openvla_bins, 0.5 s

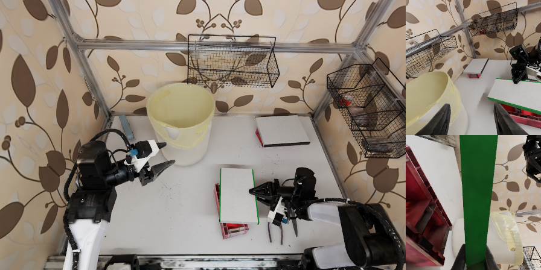R 180 212 813, -100 -2 8, -4 -74 -67, 16. L -102 54 621, 84 -32 45, 47 83 -29, 51. Camera 921, 2 -61 -79

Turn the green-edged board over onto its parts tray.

129 143 144 133 128 128 0 121 127 131 122 125 121 139
